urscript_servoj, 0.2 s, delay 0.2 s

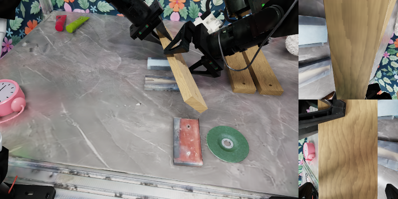R joints 29 90 54 -11 -28 40, 314 -41 121, 28 71 -65, 14 -70 -70, 92. L joints -26 120 99 -42 39 -45, 401 -5 125, 3 -70 -71, 15 -70 70, 19. Camera -104 28 419, 69 1 -73, 4 -100 2
servoj([0.5082, 1.5680, 0.9370, -0.1845, -0.4900, 0.6986]) # right
rq_move(2) # right
servoj([-0.4466, 2.0906, 1.7276, -0.7353, 0.6833, -0.7804]) # left
rq_move(203) # left

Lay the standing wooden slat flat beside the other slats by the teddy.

servoj([0.5085, 1.5612, 0.9384, -0.1841, -0.4981, 0.6953]) # right
rq_move(0) # right
servoj([-0.4469, 2.0783, 1.7196, -0.7330, 0.6773, -0.7831]) # left
rq_move(255) # left
